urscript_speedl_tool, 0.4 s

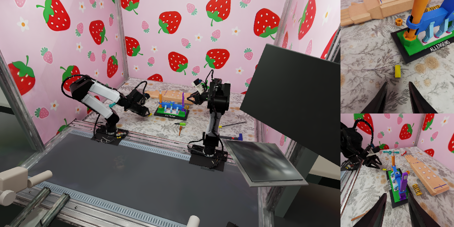R 131 690 1161, -80 34 50, 54 0 84, 45. L -163 827 1185, 46 71 54, 77 -1 -64, 43. Camera 872, 0 58 82, 100 0 0

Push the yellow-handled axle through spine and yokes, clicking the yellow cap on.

speedl(in_tool([0.000, 0.000, 0.000, 0.00, 0.00, 0.00]), a=5) # right
rq_move(135) # right
speedl(in_tool([0.033, 0.010, 0.022, -0.05, 0.16, -0.02]), a=5) # left
rq_move(138) # left
